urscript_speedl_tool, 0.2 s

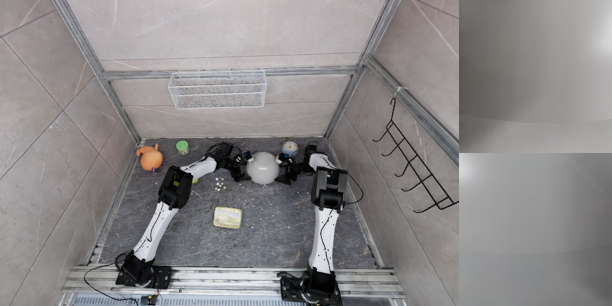R 226 862 590, -76 60 23, 31 3 95, 93. L 62 861 604, 78 62 9, 14 -4 -99, 94. Camera 876, -3 76 65, 100 4 0

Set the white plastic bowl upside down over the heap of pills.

speedl(in_tool([-0.001, 0.001, -0.001, 0.00, 0.00, 0.00]), a=5) # right
rq_move(0) # right
speedl(in_tool([0.000, 0.000, 0.000, -0.01, -0.01, 0.00]), a=5) # left
rq_move(0) # left
